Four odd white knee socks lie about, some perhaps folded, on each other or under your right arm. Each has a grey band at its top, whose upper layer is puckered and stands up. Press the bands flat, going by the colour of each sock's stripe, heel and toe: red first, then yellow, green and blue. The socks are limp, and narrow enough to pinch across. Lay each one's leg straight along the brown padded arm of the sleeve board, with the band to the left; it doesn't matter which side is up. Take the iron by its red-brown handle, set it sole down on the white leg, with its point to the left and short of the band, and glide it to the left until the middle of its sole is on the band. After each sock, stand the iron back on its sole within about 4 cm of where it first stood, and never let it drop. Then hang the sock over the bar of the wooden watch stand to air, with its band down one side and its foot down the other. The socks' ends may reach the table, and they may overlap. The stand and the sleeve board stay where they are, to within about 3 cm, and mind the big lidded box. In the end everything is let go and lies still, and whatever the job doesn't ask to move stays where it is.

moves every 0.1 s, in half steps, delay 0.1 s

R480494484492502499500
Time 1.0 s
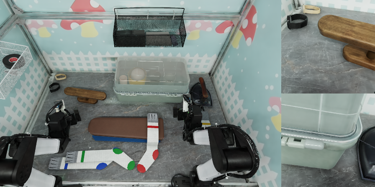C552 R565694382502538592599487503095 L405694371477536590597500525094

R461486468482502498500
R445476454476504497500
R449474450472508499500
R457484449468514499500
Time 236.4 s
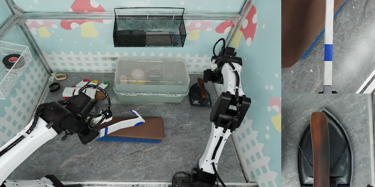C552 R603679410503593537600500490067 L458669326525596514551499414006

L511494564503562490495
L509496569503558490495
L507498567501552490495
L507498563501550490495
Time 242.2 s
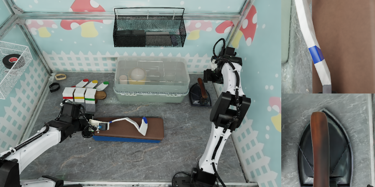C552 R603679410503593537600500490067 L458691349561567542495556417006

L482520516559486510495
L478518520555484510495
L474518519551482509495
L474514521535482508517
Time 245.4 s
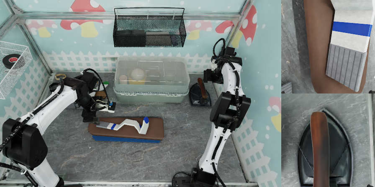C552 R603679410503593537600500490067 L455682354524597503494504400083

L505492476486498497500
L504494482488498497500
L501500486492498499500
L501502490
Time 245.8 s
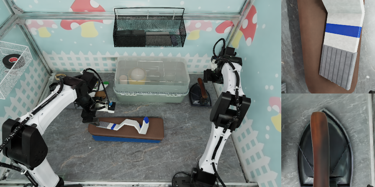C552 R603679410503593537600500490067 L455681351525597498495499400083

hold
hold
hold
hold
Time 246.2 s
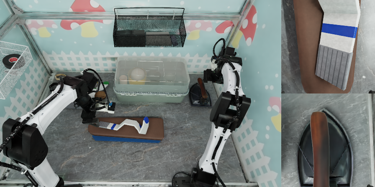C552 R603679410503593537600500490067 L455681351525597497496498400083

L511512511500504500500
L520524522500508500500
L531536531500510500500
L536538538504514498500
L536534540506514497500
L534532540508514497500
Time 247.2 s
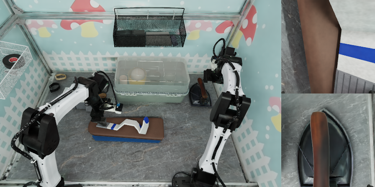C552 R603679410503593537600500490067 L462692357524597494490496401083

L502536498502506498500
L502534500504506498500
L495528506504506498500
L487522509504506498500
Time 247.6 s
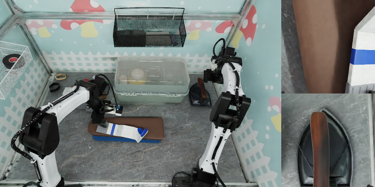C552 R603679410503593537600500490067 L462696357524597493489496401083

L478514516504504498500
L474514515
L466508515
L466502513
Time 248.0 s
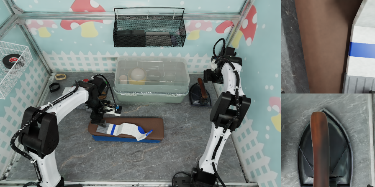C552 R603679410503593537600500490067 L460697358525597495489498401083

L474482501
L481462490
L489442471
L492428457
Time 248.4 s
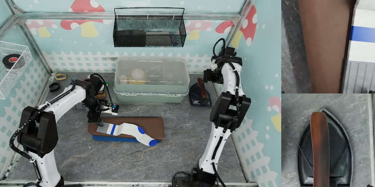C552 R603679410503593537600500490067 L457696358525597493489496401083

L494420445
L496422441
L499450454
L499476468
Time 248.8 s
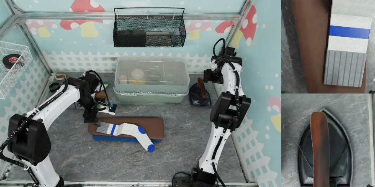C552 R603679410503593537600500490067 L456685353526597496488499401083

L496494481
L495498489
L497498492
L497498492
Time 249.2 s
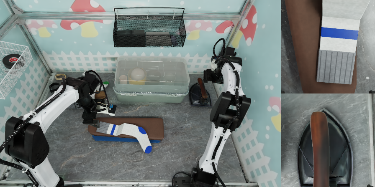C552 R603679410503593537600500490067 L456683351525597495487498401083

L497498492
L497498494
L498496496
L500496500
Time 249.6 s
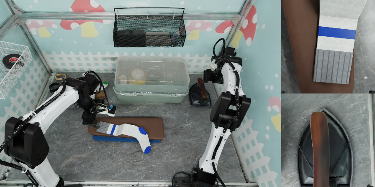C552 R603679410503593537600500490067 L456683350525597494487498401083

hold
hold
hold
hold
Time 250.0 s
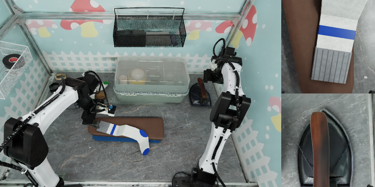C552 R603679410503593537600500490067 L456683350525597495487498401083

hold
hold
hold
hold
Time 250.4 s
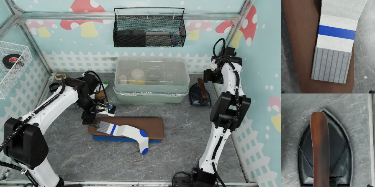C552 R603679410503593537600500490067 L456683350525597495487498401083

hold
L519514494498506500500
L536530486498512500500
L554546480496518498495
L562556482496520496495
L563562491497518494494
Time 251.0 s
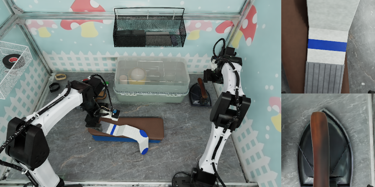C552 R603679410503593537600500490067 L461686346524597491480496402080

L563568493497516494500
L544564499496512496500
L527556507498506496500
L513544513
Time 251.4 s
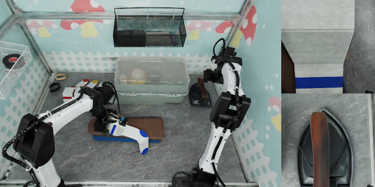C552 R603679410503593537600500490067 L469695342524596487471494404076

L509540513
L507530511
L505524509
L505518509
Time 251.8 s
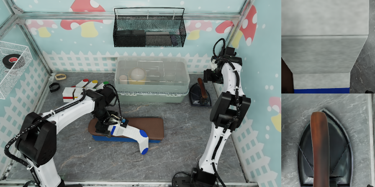C552 R603679410503593537600500490067 L470698343525596488471495404076

L503516506
L504516504
L502516504
L502514502498500500460
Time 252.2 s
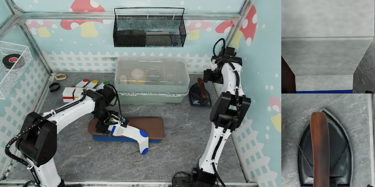C552 R603679410503593537600500490067 L470699344526596488471496404076

L502510502498500500460
L498508496498500500460
L498508498498500500460
L498508496498500500460
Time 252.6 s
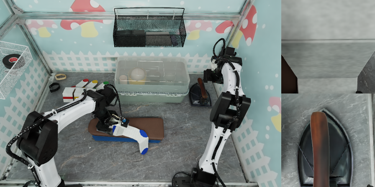C552 R603679410503593537600500490067 L471699344526596488471496404054

L498508496498500500460
L500482496496500498490
L500456496496498496490
L502408500496488485490
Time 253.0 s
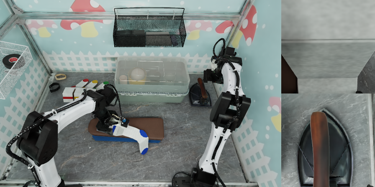C552 R603679410503593537600500490067 L471699344526596487471495404055

L501364506499478476490
L499352508501472474490
L497354508503468474490
L499394510506474481490
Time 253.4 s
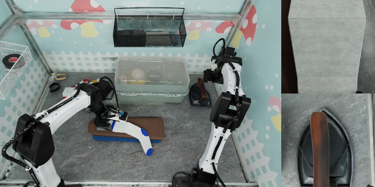C552 R603679410503593537600500490067 L471683344537592487479495402055

L499436508503482488490
L497464506503490494490
L497470508505492494490
L499472510507494495490
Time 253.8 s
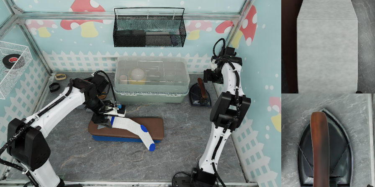C552 R603679410503593537600500490067 L471678344540591489484495401055

L499472510507496495490
L499474510508496497490
L499476508508498497490
L500484504506498499490
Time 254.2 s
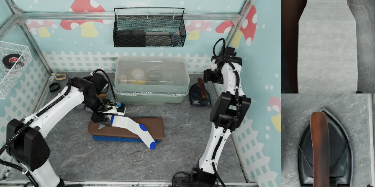C552 R603679410503593537600500490067 L471676345542590490486496401055

L500494504
hold
L500504502
L498504502
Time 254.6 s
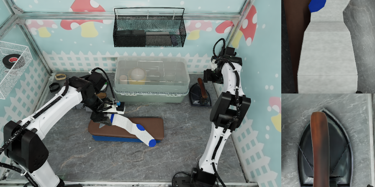C552 R603679410503593537600500490067 L471674345543590492487498401055

L498504500
L498504500
L498504500
L498504500
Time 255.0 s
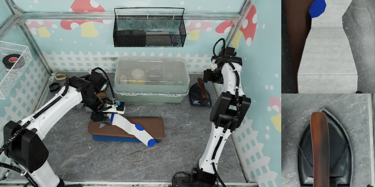C552 R603679410503593537600500490067 L471674345543590493487498401055

L498504500
hold
hold
hold
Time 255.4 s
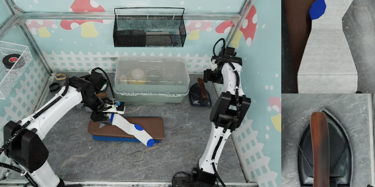C552 R603679410503593537600500490067 L471674346542590493487498401055

hold
hold
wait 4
L493484507498490496490
L486468517499478492490
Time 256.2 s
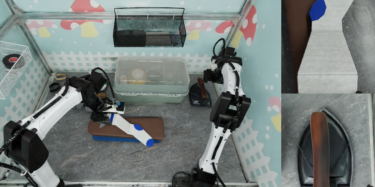C552 R603679410503593537600500490067 L471674346542590493487498401054

L481444528499464486490
L480426534500454482490
L483410532502450478490
L483404530503448476490
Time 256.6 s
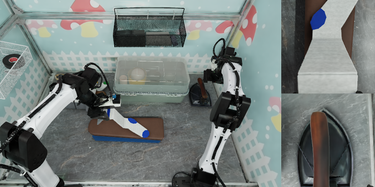C552 R603679410503593537600500490067 L466668352546589502507499400054

L483406528503448474490
L485410529503446474490
L485410531505446474490
L484408535507446475490
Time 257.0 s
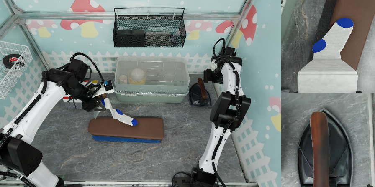C552 R603679410503593537600500490067 L462658357551585515530499405054

L481406542511446475490
L479408546514446477490
L472416551516446480490
L468422557516444482490
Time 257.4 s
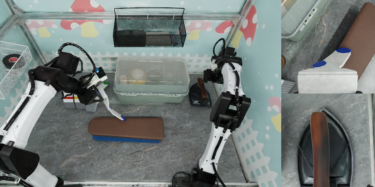C552 R603679410503593537600500490067 L459647362552580530553497415054

L461428564518442484490
L458430570520442486490
L454438576522442486490
L449442581523442488490
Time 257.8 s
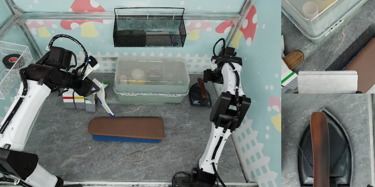C552 R603679410503593537600500490067 L452639371545575548576497435054

L445450587525440489490
L442452590525440491490
L445458599525442491490
L447462603525442493490
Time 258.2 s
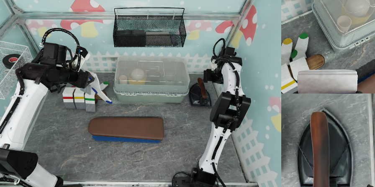C552 R603679410503593537600500490067 L445636379533571562589498454054

L460470608525450493490
L474474612527456495490
L490476614527464495490
L502478613527472495490
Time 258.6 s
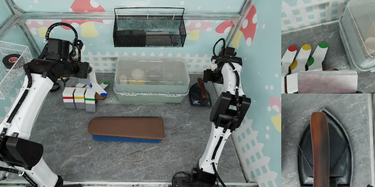C552 R603679410503593537600500490067 L439636393519568571597500475054

L511480608527476495490
L519480605525480495490
L526488599523482496490
L526496597523484496490
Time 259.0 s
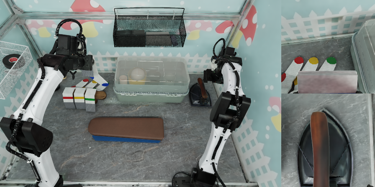C552 R603679410503593537600500490067 L440639410510563577599500486054

L524520579516486498490
L521538567510488497490
L521548550506492497490
L522554541504494496490
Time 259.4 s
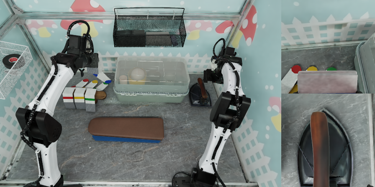C552 R603679410503593537600500490067 L442646418507563577600501491054

L523562529502496498490
L522574522500496498490
L522578502496498500490
L520574484496498500490
